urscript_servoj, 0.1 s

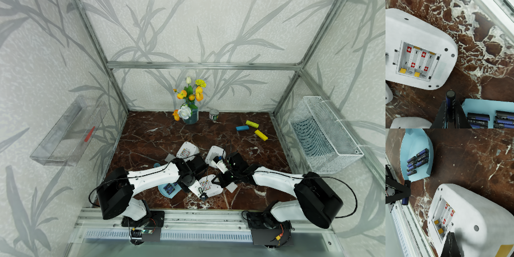R joints 38 80 32 -10 -35 16, 170 -46 63, -1 71 -70, 54 -58 -61, 0. L joints -56 84 53 -47 1 81, 148 64 76, 8 -19 -98, -65 73 -20, 9. Camera -131 60 892, 62 1 -78, 1 -100 0
servoj([0.6655, 1.3961, 0.5642, -0.1787, -0.6077, 0.2762]) # right
rq_move(255) # right
servoj([-0.9772, 1.4613, 0.9257, -0.8169, 0.0188, 1.4173]) # left
rq_move(230) # left

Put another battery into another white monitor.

servoj([0.6658, 1.4054, 0.5552, -0.2134, -0.5654, 0.2829]) # right
servoj([-1.0096, 1.5346, 0.9423, -0.6449, 0.0607, 1.7879]) # left
rq_move(240) # left
